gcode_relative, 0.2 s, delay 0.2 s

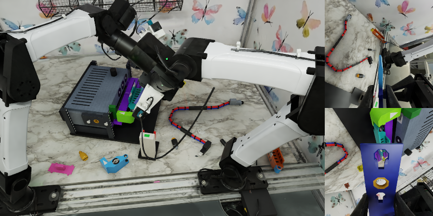R 220 -93 234, 68 17 -71, 34 78 52, 40. L 265 -110 256, -34 -79 -52, -68 -17 71, 20. Camera -307 -70 685, 69 -6 -72, -10 -100 -1

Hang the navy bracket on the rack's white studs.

T1 G91 G1 X-0.2 Y-1.2 Z0.0 A-0.1 B0.1 C-0.1 S0.0
T2 G91 G1 X-0.1 Y-0.5 Z0.1 A-0.1 B0.0 C-0.6 S12.6
